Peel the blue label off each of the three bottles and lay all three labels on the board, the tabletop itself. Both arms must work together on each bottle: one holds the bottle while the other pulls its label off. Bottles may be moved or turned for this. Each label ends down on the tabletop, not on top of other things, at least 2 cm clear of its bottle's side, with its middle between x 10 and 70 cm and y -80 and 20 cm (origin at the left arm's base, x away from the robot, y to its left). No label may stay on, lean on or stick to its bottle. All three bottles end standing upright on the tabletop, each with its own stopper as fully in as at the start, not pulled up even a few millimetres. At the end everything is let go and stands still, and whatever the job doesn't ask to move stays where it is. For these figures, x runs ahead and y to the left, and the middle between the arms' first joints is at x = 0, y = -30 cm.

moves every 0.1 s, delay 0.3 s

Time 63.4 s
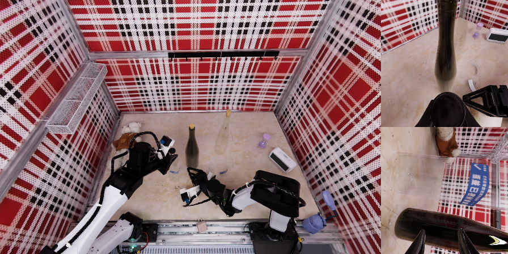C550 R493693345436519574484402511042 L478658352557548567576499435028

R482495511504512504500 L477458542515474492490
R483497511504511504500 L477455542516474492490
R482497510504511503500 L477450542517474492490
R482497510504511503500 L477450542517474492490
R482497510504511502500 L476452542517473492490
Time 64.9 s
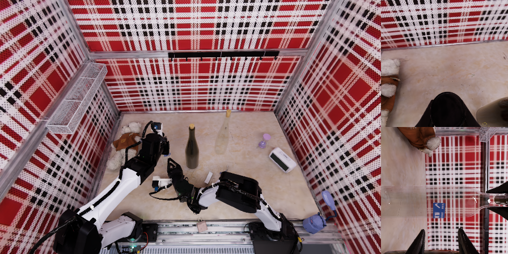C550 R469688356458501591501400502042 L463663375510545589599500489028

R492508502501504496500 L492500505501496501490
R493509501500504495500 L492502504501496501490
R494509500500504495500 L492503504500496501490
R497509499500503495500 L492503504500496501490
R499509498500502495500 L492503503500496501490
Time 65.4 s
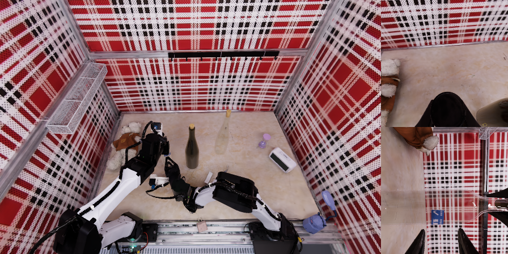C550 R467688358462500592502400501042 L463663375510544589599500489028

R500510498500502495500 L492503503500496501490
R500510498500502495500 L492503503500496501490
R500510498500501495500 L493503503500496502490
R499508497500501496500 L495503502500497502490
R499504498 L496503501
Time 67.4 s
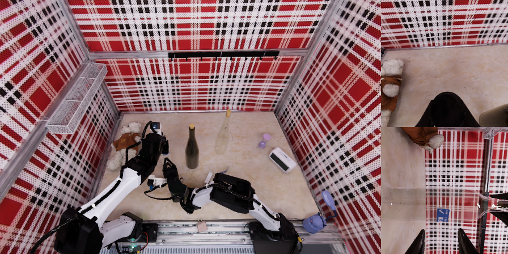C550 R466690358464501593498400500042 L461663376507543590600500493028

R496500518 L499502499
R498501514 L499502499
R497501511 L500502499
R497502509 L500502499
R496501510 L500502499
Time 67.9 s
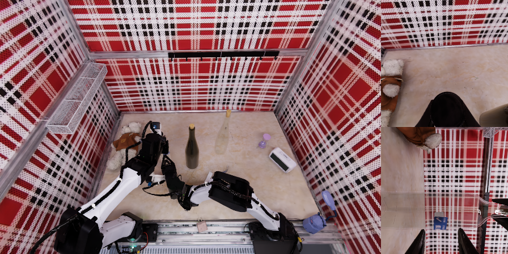C550 R464689362466500594499400500042 L461663376507543590600500493028

R497501512 L500502499
R497501513 L500502499
R497501510 L500502499
R498502507 L500502499
R499502504 L500502499
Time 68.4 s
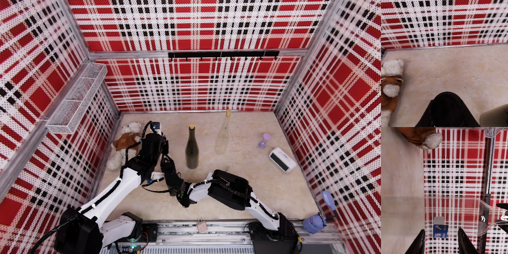C550 R462689365465501594498400500042 L461663376507543590600500493028

R500501503 L500502499
R500501503 L500502499
R500500503 L500502499
R500500503 L500502499
R501500503
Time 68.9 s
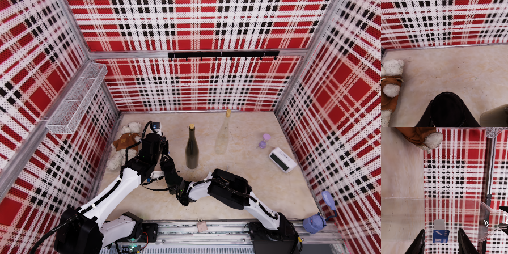C550 R462689366465501594498400500042 L461663376506543590600500493028

R501500503
R502500503
R502500502
R502500502
R502500502
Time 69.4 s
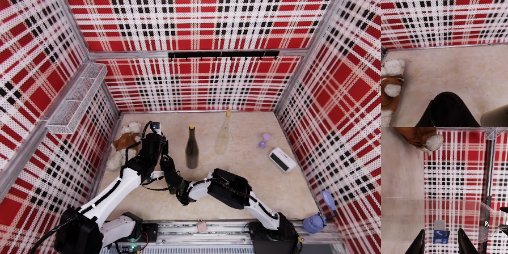C550 R461689366463501593498400500042 L461663377506543590600501493028

R502500502
R502500502499501500495
R502500502499501500495
R502500502500500500490
R501500501500500500490
R501500501500500500490
R501500501500500499490
R501500501500500500490 L502501500
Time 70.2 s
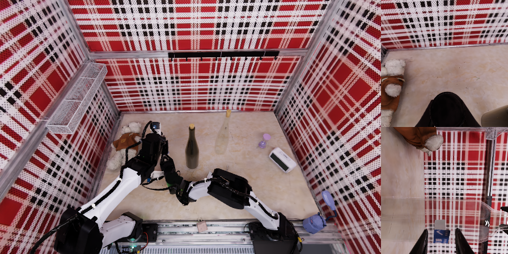C550 R461689366463501593498400501031 L461663377505543590600501494028

R501500501500500500490
R501500500500500500490 L502501500
R501500500500500500495
R501500500500500500495
R503499499500496500495
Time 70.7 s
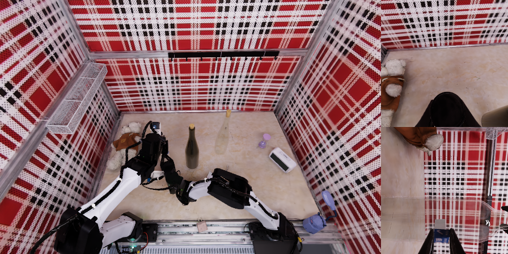C550 R461689366463501593498400501020 L460663377505543590600501494028

R506500498500492500505
R510499496500488500500
R512498494500486499500
R514498492500486499500
R510494486500485501500
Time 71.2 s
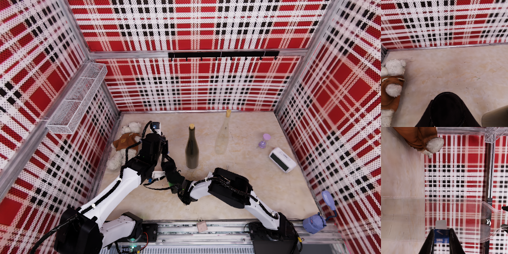C550 R462690366457501590498400500020 L461663377505543590600502494028

R503480476502485506500
R499469473504487509500
R497466474504490511500
R495469479504492510500
R495472480504494509500
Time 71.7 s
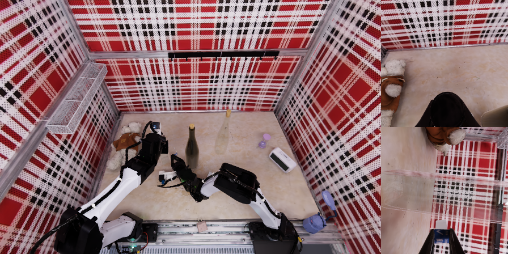C550 R473697367449510585489401505019 L461663377505543590600502493028

R495474480503495508500
R496475479503496507500
R496474477503496507500
R495474476504496508500
R495476477503496508500
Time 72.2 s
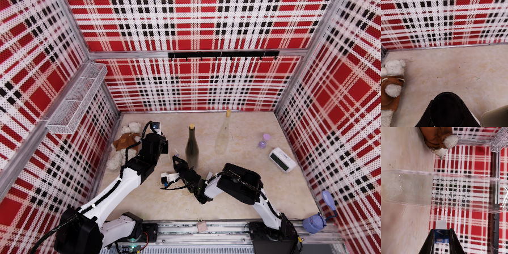C550 R475696365446509584491401504019 L461663377505543590600501493028

R494476480503496508500
R494476483503497507500
R493475485503497507500
R493475485503497507500
R493476485503497507500
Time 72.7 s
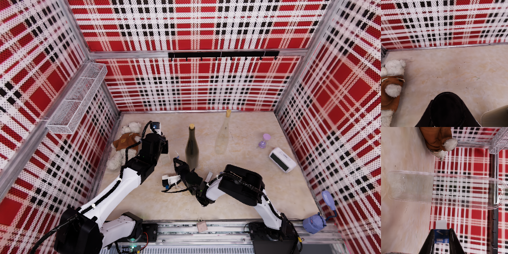C550 R475695362445508583491400504019 L461663377505543590600501493028

R493477485503497507500
R494480488503498506500
R497487493502499504500
R500495498
hold
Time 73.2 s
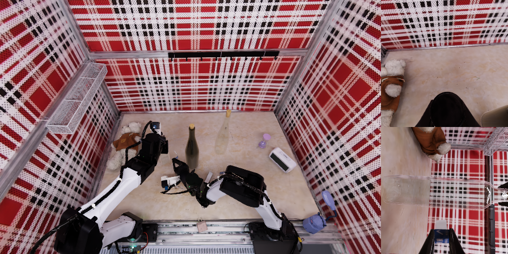C550 R473690358443504582496400502019 L461663377505543590600501493028

R501502501
R500502501
hold
hold
hold
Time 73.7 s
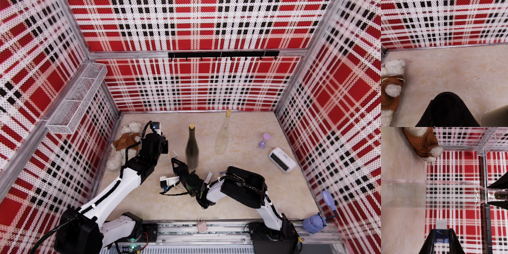C550 R473689358443502582498400501019 L461663377505543590600501494028

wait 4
R501506495496500497500 L500500500500500500540
R502510490493500495500 L500500500500500500540
R504516481487500491500 L500499500500500500535
R504521474482500488500 L498476507508498499505
R505526470479500485500 L498462503513497497500
R507533470477501483500 L497460496513497497500
R510540470476501480500 L496459483512497497500
R511541472477501480500 L496465475509497498500
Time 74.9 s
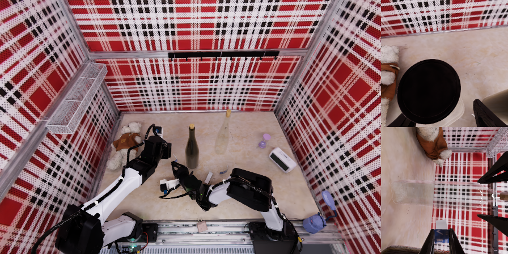C550 R474690351442517580490401514019 L461672373507554584599502490070

R508531479482502484500 L495476478506497500500
R506527485487502489500 L493487482503496501500
R504525490491501493500 L492493487502496501500
R502525492493500495500 L493494488502496501500
R500523492494500496500 L494491490503497500500
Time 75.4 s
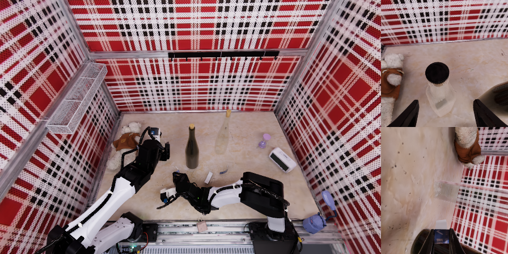C550 R476701342449545573473411536019 L461661366509546588600500490070

R499525492495499496500 L495491492504497500500
R499527492495499495500 L495491494504497500500
R499527493496499495500 L495491495504497500500
R499525493496499495500 L495491496504497500500
R499524493496499496500 L495490496504497500500
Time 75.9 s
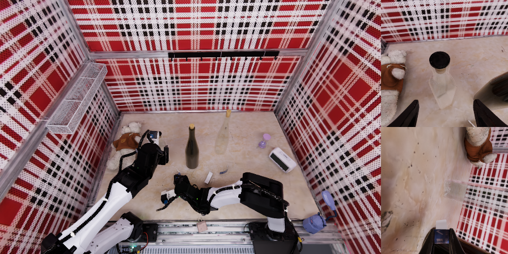C550 R477705341451549572472413540019 L460661361508547588600501490070

R499522493496499496500 L496490496504497500500
R499520494496498496500 L496491498504497500500
R499518494497498496500 L496491500504497500500
R499517494497498496500 L496490502504497500500
R499516495497499496500 L496490502505497499500
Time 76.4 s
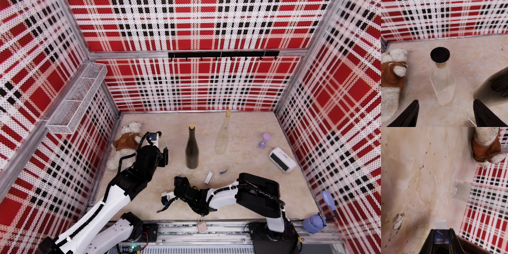C550 R478708340452551571471414542019 L460661359508548588600501490070

R499516495497499496500 L497489502505497499500
R499516495498499496500 L498489502505497499500
R499513496498499497500 L499491503504498499500
R499507497 L499493503503499499500
R499503499 L500495502
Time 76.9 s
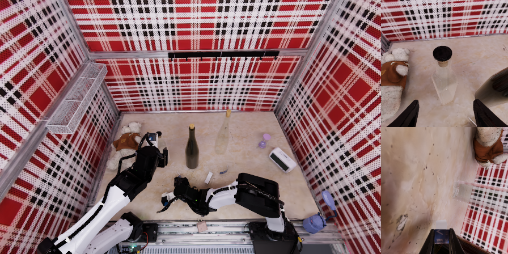C550 R478711340452553570469415543019 L459660358506547588600502492070

R500503499 L500497501
R500503499
R501503499
R501502499
R501502499
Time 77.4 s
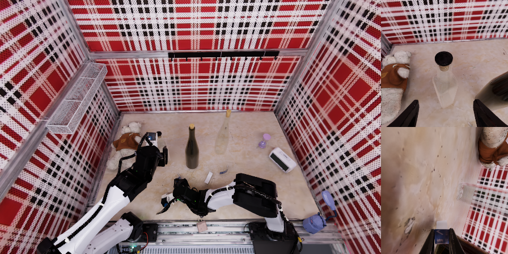C550 R477712339453554570469416544019 L459658359505544590600501493070

R501502499
R501502499
R501502499
R501502499
R501502499500500499530
R501502500500500499530
R501500501500500500517
R499494503
R499493503
R499493503
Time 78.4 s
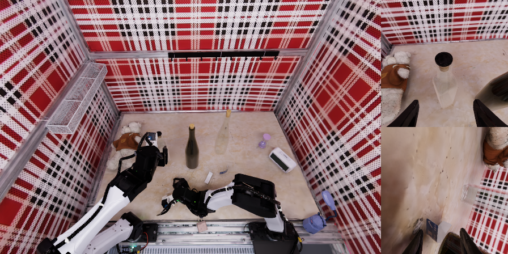C550 R478714338454556568466417545048 L459658359505544590600501493070

R499493503
R499493503
R500485500503500503500
R502478497505500504500
R506466492508500506500
R509454489510500508500
R509447486512500509500
R509445487513501509500
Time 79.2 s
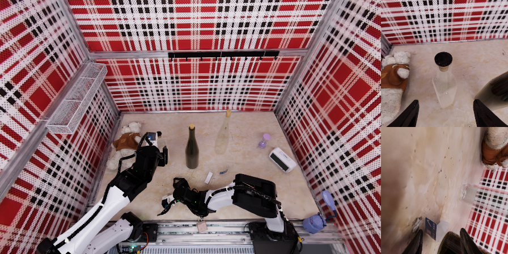C550 R479711338452554570468416543048 L459658359506544590600501493070

R507462493510502506500
R506479498507502502500
R505492501504502500500
R505497501503501499500
R504497500503501499500
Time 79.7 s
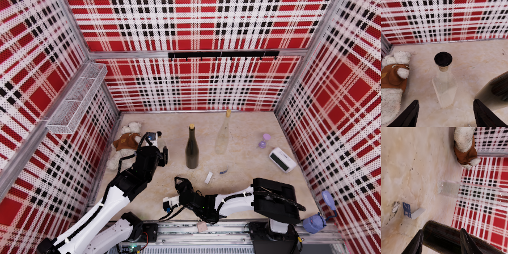C550 R480695333446540574477409533048 L459658359506544590600501493070

R504496500
R503496500
R501496500
R500496499
R499497499
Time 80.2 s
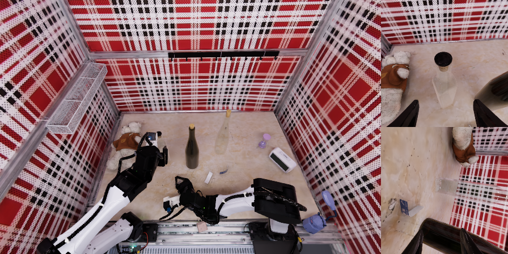C550 R481696333448540575476408532048 L459658359506544590600501493070

R500498499
hold
hold
hold
hold
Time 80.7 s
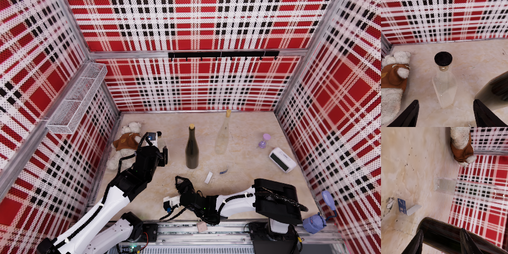C550 R481694333448539576476408531048 L459658359506544589600501493070

hold
hold
hold
hold
hold
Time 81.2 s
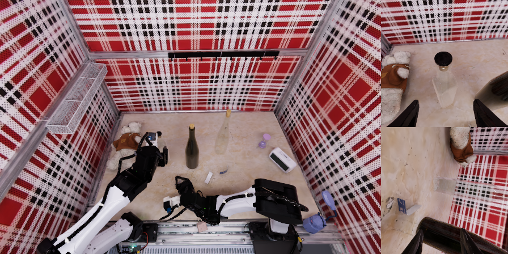C550 R481694333448539576476408531048 L459658359506544589600501493070

hold
hold
hold
hold
hold
